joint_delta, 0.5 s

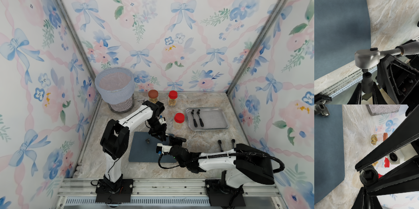R joints 69 89 32 25 47 -57, 245 -13 122, 89 29 -36, 39 -4 92, 10. L joints -34 110 91 -76 35 -21, 228 33 140, -41 -43 -81, -9 -86 51, 15. Camera -117 74 901, 63 0 -78, 0 -100 1

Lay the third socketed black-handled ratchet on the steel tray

R500500500500500499490 L505509507496500505485
